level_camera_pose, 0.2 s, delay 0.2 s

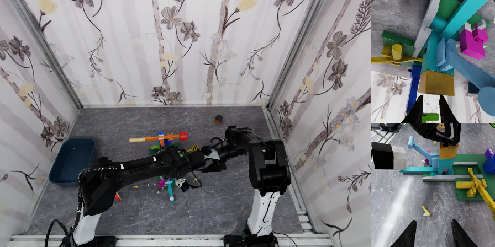R 75 813 428, -79 58 -18, -22 0 98, 44. L -87 789 422, -33 77 54, -78 9 -61, 19. Camera 903, 0 77 64, 100 0 0
R519703357421558482478500598044 L478697356467577554422509439019

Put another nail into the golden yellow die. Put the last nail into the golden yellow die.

R519703357421558482478500598043 L478683351468578553423510438020
